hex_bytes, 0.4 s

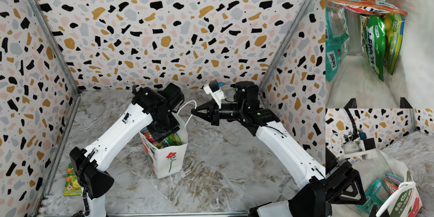R 119 558 443, -95 26 19, 29 39 88, 5. L 19 633 385, 22 97 13, 84 -25 48, 45. Camera 883, 0 77 63, 100 0 0

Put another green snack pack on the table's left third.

7FE7FD7FA7FF8047FAFBC8197ECA687FF84B81B809
